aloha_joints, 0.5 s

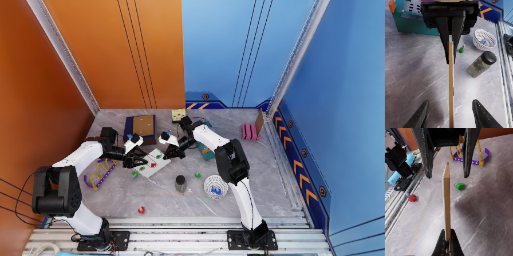R joints 31 133 110 -56 -63 -59, 332 70 122, -37 81 -46, 92 27 -27, 5. L joints 0 94 63 -48 59 60, 311 165 146, 11 -85 -51, -93 -27 25, 53. Camera -134 -58 879, 65 0 -76, 0 -100 0
[0.008, 1.637, 1.102, -0.840, 1.032, 1.045, 0.57, 0.549, 2.313, 1.914, -0.975, -1.091, -1.034, 0.05]

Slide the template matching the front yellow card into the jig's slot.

[0.008, 1.635, 1.099, -0.838, 1.031, 1.045, 0.21, 0.549, 2.313, 1.914, -0.975, -1.091, -1.034, 0.00]
